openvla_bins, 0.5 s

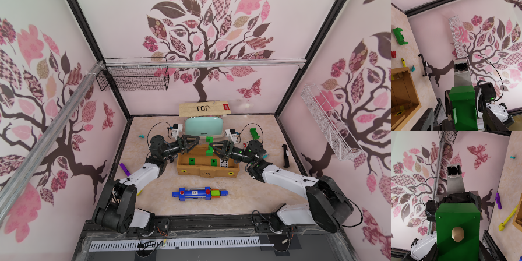R 77 75 734, -95 -26 16, 2 48 88, 36. L 4 49 753, 94 -29 17, 5 -38 -92, 51. Camera 888, -1 -64 -77

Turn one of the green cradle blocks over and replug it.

122 133 148 129 128 128 69 128 128 128 128 128 128 144
